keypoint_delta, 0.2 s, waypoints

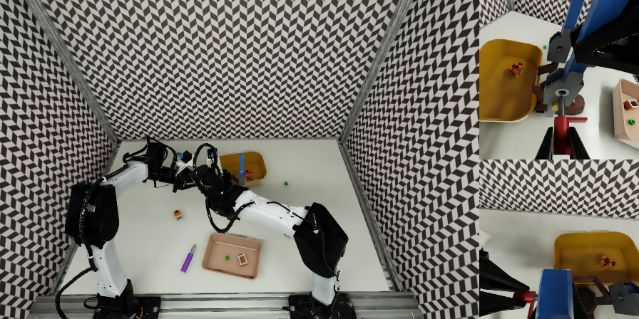R -95 679 502, -13 45 88, 99 1 14, 12. L -159 742 501, 92 40 3, 13 -23 -96, 14. Camera 892, -1 77 63, 100 1 0

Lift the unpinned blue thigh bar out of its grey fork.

R510498501514501501490500498 L496498502498503511502498483
